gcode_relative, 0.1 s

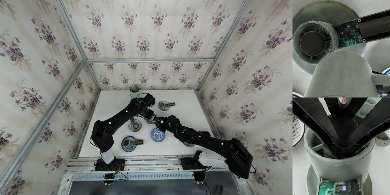R 263 -33 167, 63 61 -48, 77 -49 40, 36. L 297 30 188, 25 -25 -94, -57 -82 6, 31. Camera -122 58 896, 65 -2 -76, -2 -100 1

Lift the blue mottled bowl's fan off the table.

T1 G91 G1 X0.0 Y0.3 Z-0.1 A0.0 B0.0 C0.0 S0.0
T2 G91 G1 X0.0 Y0.0 Z0.0 A0.0 B0.0 C0.0 S0.0
